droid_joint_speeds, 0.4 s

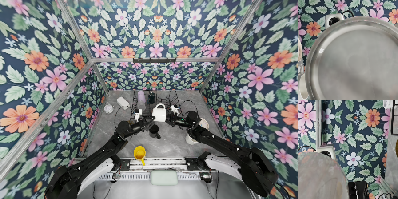R joints 30 68 31 35 -43 85, 249 -30 244, 30 95 -5, 5 -6 -100, 8. L joints -38 53 24 33 29 -86, 211 38 270, 39 -92 5, -12 0 99, 94. Camera -48 64 801, 63 0 -77, -1 -100 0

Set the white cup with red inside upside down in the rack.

[0.00, 0.00, 0.00, 0.00, 0.00, 0.00, 1.00, 0.00, 0.25, 0.14, 0.08, 0.02, 0.00, 0.00]
